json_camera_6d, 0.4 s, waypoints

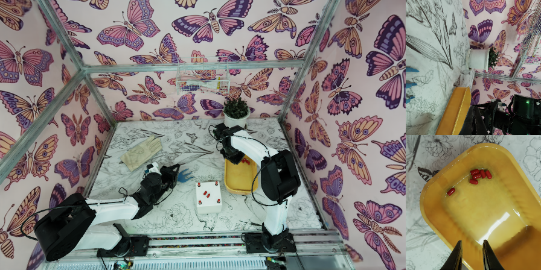R 159 124 890, 27 48 84, 72 48 -50, 25. L -118 146 828, 44 -52 73, 8 -79 -61, 0. Camera 874, -2 -65 -76
{"right": {"position": [0.159, 0.124, 0.890], "rotation": [0.642, -0.736, 0.214, 0.719, 0.481, -0.502], "gripper": 0.025}, "left": {"position": [-0.118, 0.146, 0.828], "rotation": [-0.894, -0.330, 0.304, 0.083, -0.787, -0.611], "gripper": 0.000}}

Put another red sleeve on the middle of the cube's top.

{"right": {"position": [0.220, 0.137, 0.969], "rotation": [0.778, -0.629, 0.013, 0.522, 0.633, -0.572], "gripper": 0.025}, "left": {"position": [-0.118, 0.146, 0.828], "rotation": [-0.893, -0.331, 0.304, 0.083, -0.786, -0.613], "gripper": 0.000}}
